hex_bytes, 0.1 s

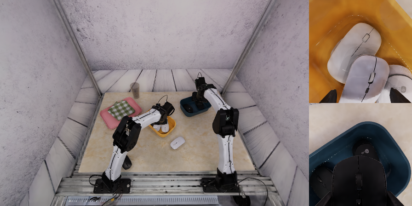R 346 759 685, 21 87 44, 96 -11 -25, 62. L 23 821 524, -8 91 40, 99 4 9, 66. Camera 885, 0 76 65, 100 1 0

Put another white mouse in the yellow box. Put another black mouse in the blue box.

7CA7EE86B80080080059B8267F67A68008008003DD
